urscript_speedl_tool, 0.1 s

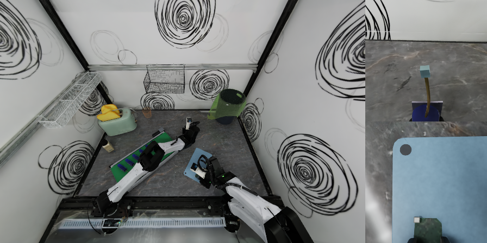R 104 784 211, -46 85 26, 49 0 87, 22. L 41 755 601, -10 25 96, 100 2 10, 18. Camera 801, 0 77 64, 100 0 0

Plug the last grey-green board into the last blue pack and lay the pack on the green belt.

speedl(in_tool([0.041, 0.003, -0.048, 0.01, 0.03, 0.01]), a=5) # right
rq_move(255) # right
speedl(in_tool([0.070, -0.004, -0.042, 0.00, 0.00, 0.00]), a=5) # left
rq_move(255) # left
